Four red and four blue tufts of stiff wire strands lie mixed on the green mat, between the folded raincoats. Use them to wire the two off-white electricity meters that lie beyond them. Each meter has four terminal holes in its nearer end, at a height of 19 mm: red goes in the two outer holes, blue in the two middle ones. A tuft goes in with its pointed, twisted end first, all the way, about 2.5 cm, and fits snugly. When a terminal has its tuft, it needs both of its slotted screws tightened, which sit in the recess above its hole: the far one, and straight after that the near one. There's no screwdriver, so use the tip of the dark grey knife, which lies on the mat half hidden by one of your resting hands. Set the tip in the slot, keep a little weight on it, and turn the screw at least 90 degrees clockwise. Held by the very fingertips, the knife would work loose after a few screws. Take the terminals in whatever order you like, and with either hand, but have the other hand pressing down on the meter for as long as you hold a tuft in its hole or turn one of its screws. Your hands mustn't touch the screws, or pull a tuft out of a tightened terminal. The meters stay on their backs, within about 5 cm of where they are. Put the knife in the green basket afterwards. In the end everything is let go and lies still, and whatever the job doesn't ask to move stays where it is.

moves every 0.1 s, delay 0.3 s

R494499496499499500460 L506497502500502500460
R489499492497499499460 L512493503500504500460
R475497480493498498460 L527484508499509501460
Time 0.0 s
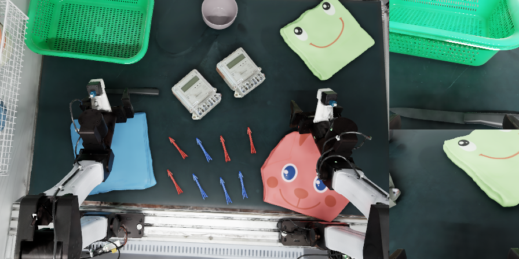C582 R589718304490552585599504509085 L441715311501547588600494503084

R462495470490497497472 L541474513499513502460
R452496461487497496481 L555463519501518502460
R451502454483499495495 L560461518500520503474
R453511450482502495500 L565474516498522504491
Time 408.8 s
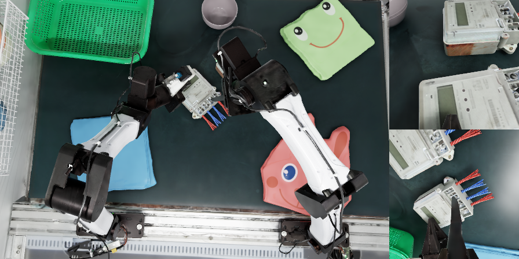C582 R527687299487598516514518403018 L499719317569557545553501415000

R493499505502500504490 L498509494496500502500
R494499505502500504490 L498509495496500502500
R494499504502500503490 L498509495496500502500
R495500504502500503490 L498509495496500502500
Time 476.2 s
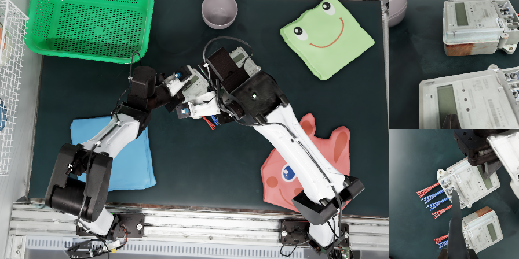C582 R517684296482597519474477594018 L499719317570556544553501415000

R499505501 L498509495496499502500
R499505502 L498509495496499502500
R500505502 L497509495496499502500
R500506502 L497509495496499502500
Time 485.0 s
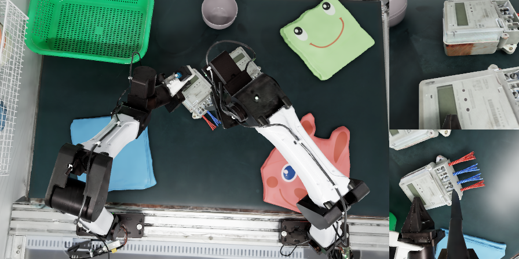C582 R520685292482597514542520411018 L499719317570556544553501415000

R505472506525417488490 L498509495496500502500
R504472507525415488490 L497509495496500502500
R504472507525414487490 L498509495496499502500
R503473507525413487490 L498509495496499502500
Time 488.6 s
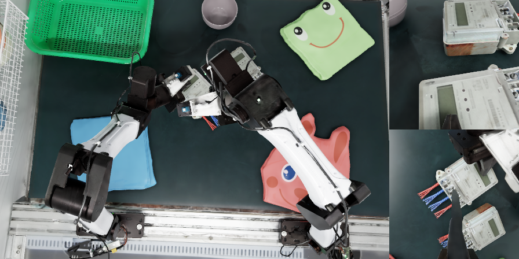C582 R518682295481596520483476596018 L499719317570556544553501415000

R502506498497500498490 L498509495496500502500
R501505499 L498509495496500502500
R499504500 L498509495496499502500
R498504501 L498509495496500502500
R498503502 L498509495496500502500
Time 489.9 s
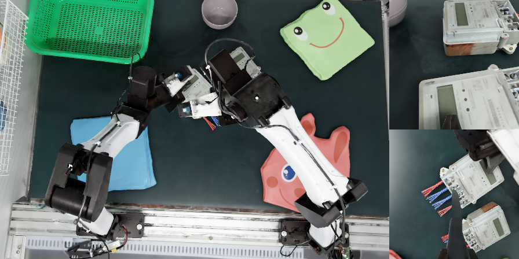C582 R518683294483597518483479596018 L499719317570556544553501415000

R502501502490554511490 L497509495496499502500
R503499503488562513490 L498509495496500502500
R504499503488567513490 L498509495496500502500
R504499503487569514490 L497509495496499502500
R503499501491551510490 L498509495496499502500
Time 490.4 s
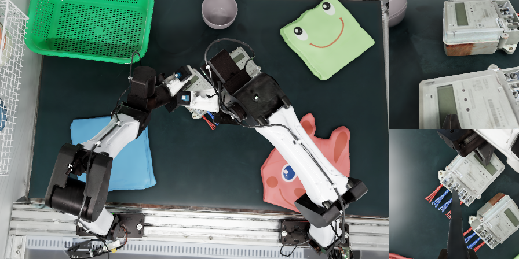C582 R519684294484597517530489595018 L499719317570556544553501415000

R502499501494532506490 L498509495496500502500
R501499500497517503490 L497509495496499502500
R501499500499509502490 L497509495496499502500
R501499501500505501490 L498509495496500502500
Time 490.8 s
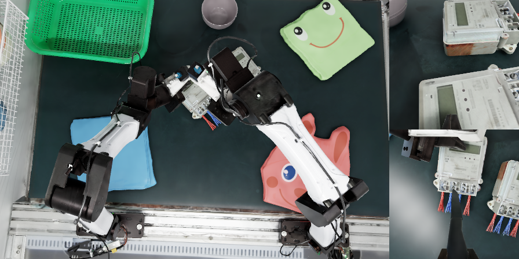C582 R520684295483597516570500572018 L499719317570556544553501415000

R500499501500503501490 L497509495496499502500
L497509495496499502500
L498509495496500502500
L498509495496500502500
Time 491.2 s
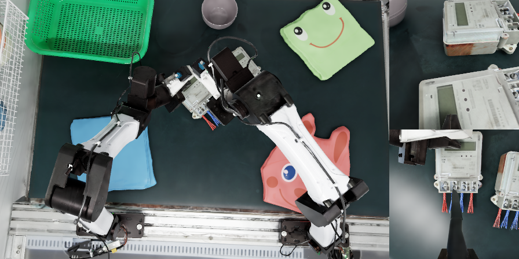C582 R520684295483597516573502568018 L499719317570556544553501415000

L498509495496500502500
L498509495496499502500
L498509495496499502500
L497509495496499502500
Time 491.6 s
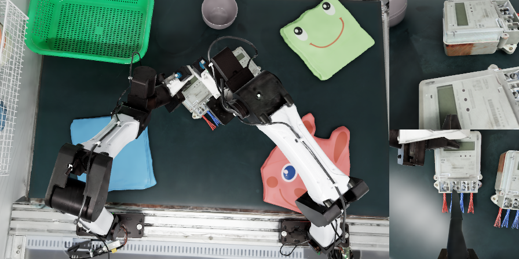C582 R520684295483597516574502567018 L499719317570556544553501415000

L497509495496499502500
R501502500 L497509495496499502500
R500505500499500499490 L497509495496499502500
R500503500 L497509495496499502500
L497509495496499502500
L497509495496499502500
L497509495496499502500
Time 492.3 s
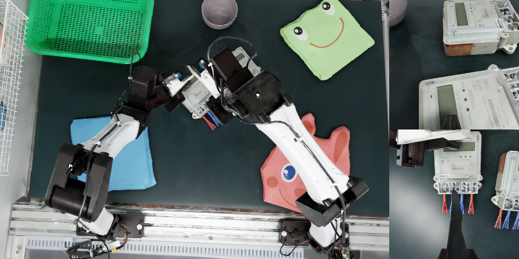C582 R520685295483597516574502567018 L499719317570556544553501415000

L497509495496499502500
L497509495496499502500
L497509495496499502500
L497509495496499502500
L497509495496499502500
R501502500 L497509495496499502500
R501502500 L497509495496499502500
R500502500 L497509495496499502500
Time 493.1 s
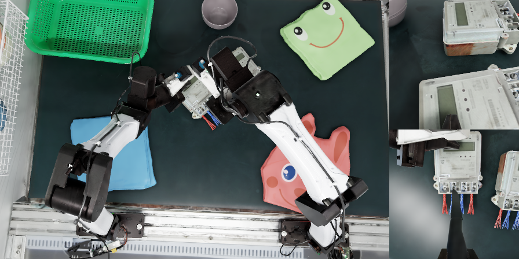C582 R520684295483597516574502567018 L499719317570556544553501415000

R500502500 L497509495496499502500
R500501499502491498490 L497509495496500502500
R500500498504482496490 L497509495496500502500
R500500498505476495490 L498509495496500502500
R500500497505473494490 L498509495496500502500
R501500497502488497490 L498509495496499502500
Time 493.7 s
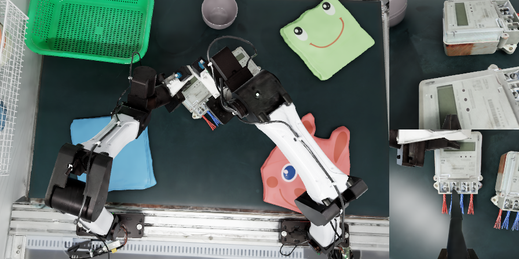C582 R520685295483597516571501571018 L499719317570556544553501415000

R502501498499504500490 L498509495496500502500
R502501498498508501490 L498509495496500502500
R502500498499507501490 L498509495496499502500
R501501497499504500490 L498509495496499502500
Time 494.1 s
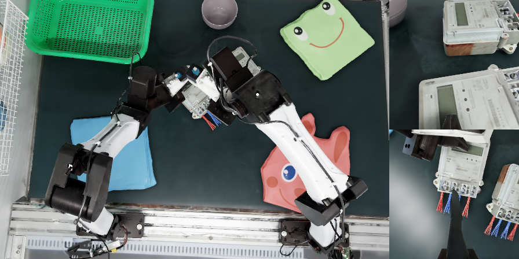C582 R520685295483597516561497579018 L499719317570556544553501415000

R501501497 L498509495496499502500
R501500497 L497509495496499502500
R502500497 L497509495496499502500
R502500498 L497509495496499502500
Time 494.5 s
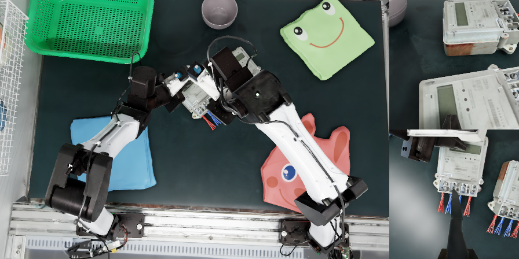C582 R520685295483597516564498577018 L499719317570556544553501415000

R502500498 L497509495496499502500
R502500498 L497509495496499502500
R502500498 L497509495496499502500
L497509495496499502500
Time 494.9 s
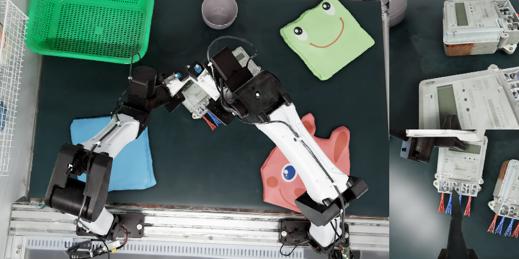C582 R520685295483597516565499576018 L499719317570556544553501415000

L497509495496499502500
L497509495496499502500
R500501500 L497509495496499502500
R499502501 L497509495496499502500
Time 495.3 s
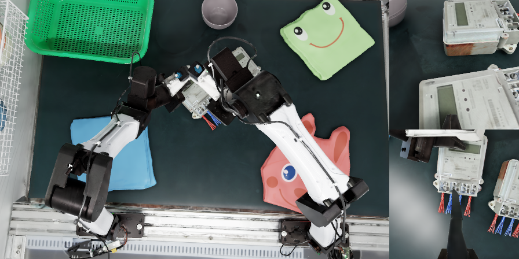C582 R520685295483597516565499576018 L499719317570556544553501415000

R499503501498510501490 L497509495496499502500
R499504502496520503490 L497509495496499502500
R500505502492539506490 L497509495496499502500
R500505502489554509490 L497509495496499502500
R501505501487565511490 L497509495496499502500
R501505501486571512490 L497509495496499502500
R501506500485574512490 L497509495496499502500
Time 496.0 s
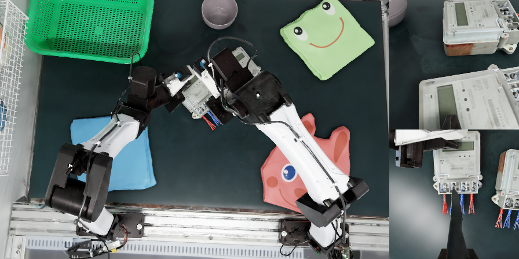C582 R520685295483597516587507548018 L499719317570556544553501415000

R500506499485575513490 L497509495496500502500
R500506498485575513490 L497509495496500502500
R499505497485575513490 L498509495496500502500
R499505497485575513490 L498509495496500502500
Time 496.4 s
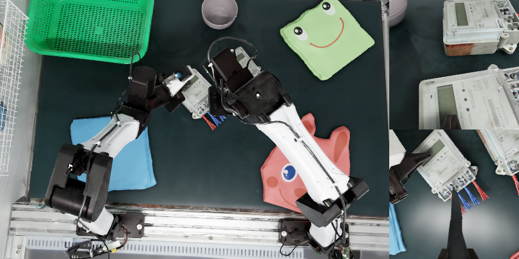C582 R521685295483597515598519488018 L499719317570556544553501415000

R499505497485575512490 L498509495496499502500
R499505498487564510490 L498509495496499502500
R499505498489553508490 L498509495496499502500
R499505499493535505490 L497509495496499502500
